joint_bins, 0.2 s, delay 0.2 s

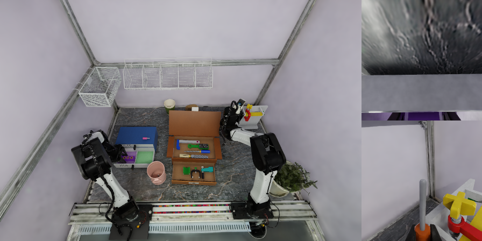R joints 14 112 68 40 55 8, 524 -319 224, 75 -66 -3, -66 -74 -9, 14. L joints 31 112 74 -64 20 -56, 288 405 29, 0 -41 -91, 100 -2 1, 40. Camera -115 52 888, 63 0 -77, -1 -100 -1

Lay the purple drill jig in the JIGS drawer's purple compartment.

129 127 127 127 130 130 0 128 128 128 128 128 128 111
